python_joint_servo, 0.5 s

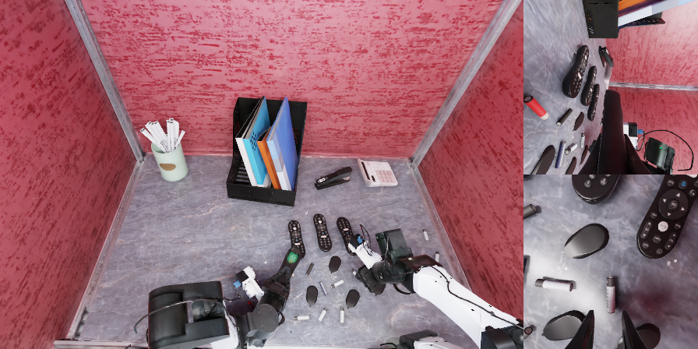R joints 11 67 30 -32 -9 -20, 227 -239 46, 31 20 -93, 54 -84 0, 26. L joints -76 103 18 74 -47 -99, 204 0 110, 87 -47 -12, 11 -5 99, 20. Camera -111 81 910, 65 -1 -76, -1 -100 1
right.servo_j([0.193, 1.178, 0.530, -0.567, -0.156, -0.350])
right.gripper.move(0.026)
left.servo_j([-1.329, 1.806, 0.317, 1.296, -0.829, -1.729])
left.gripper.move(0.020)

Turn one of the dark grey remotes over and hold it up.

right.servo_j([0.177, 1.256, 0.444, -0.413, -0.159, -0.383])
left.servo_j([-1.329, 1.807, 0.317, 1.297, -0.832, -1.729])
left.gripper.move(0.000)
